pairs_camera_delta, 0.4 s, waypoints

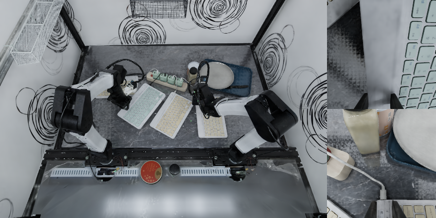R 196 -80 946, 0 -36 93, 100 1 0, 21. L -203 -10 902, 9 51 86, 83 43 -35, 26. Camera 854, -1 -45 -89

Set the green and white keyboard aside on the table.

R: position x=+0 y=+0 z=+0 grip=+1 | L: position x=-85 y=-15 z=-4 rotation rx=-0.8 ry=+11.7 rz=+20.4 grip=-12
